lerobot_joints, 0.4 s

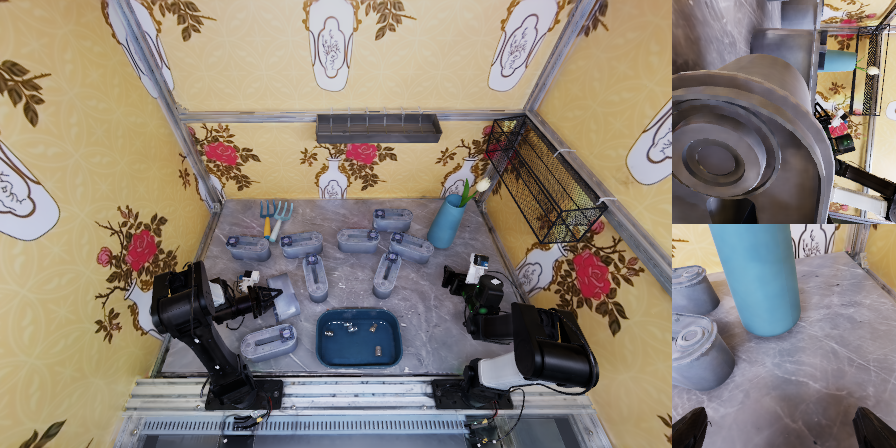R joints -11 83 10 52 -6 5, 337 -351 80, 93 -7 -36, -12 -98 -12, 92. L joints 23 107 33 -17 81 0, 270 242 59, 40 -90 -16, 7 -15 99, 23. Camera -135 48 886, 64 1 -76, 0 -100 -1
{"right_j1.pos": -10.8, "right_j2.pos": 83.1, "right_j3.pos": 9.8, "right_j4.pos": 51.6, "right_j5.pos": -6.2, "right_j6.pos": 5.4, "right_grip.pos": 100, "left_j1.pos": 23.5, "left_j2.pos": 107.0, "left_j3.pos": 33.3, "left_j4.pos": -17.3, "left_j5.pos": 80.7, "left_j6.pos": 0.1, "left_grip.pos": 25}

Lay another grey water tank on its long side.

{"right_j1.pos": -10.8, "right_j2.pos": 83.1, "right_j3.pos": 9.8, "right_j4.pos": 51.6, "right_j5.pos": -6.2, "right_j6.pos": 5.4, "right_grip.pos": 100, "left_j1.pos": 23.8, "left_j2.pos": 110.4, "left_j3.pos": 32.7, "left_j4.pos": -12.2, "left_j5.pos": 82.2, "left_j6.pos": -0.7, "left_grip.pos": 0}
